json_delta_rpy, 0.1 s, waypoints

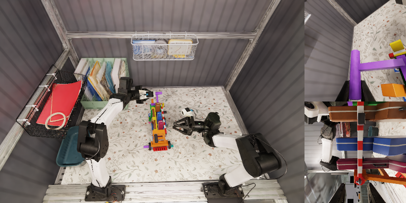R 277 -68 206, 6 100 1, -2 1 -100, 32. L 475 60 243, 41 -84 -37, -73 -5 -68, 15. Camera -107 67 894, 63 -1 -78, -2 -100 0

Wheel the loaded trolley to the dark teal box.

{"right": {"position": {"x": 0.1, "y": 0.1, "z": -0.2}, "rotation": {"roll": 0.1, "pitch": 0.3, "yaw": -0.1}}, "left": {"position": {"x": 4.3, "y": 56.9, "z": 1.9}, "rotation": {"roll": -0.4, "pitch": -0.4, "yaw": 14.8}, "grip": 0.00}}
